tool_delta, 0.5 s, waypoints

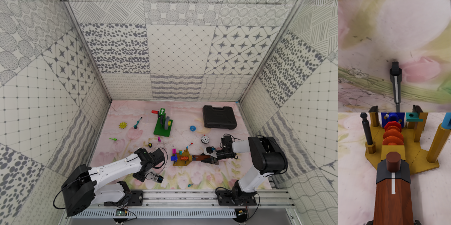R 231 864 333, -87 50 -1, -1 0 100, 32. L -143 819 229, -23 97 10, -39 0 -92, 34. Camera 888, 1 77 64, 100 -2 0

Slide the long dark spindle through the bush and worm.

R500500500500500500468 L505501556499501497499
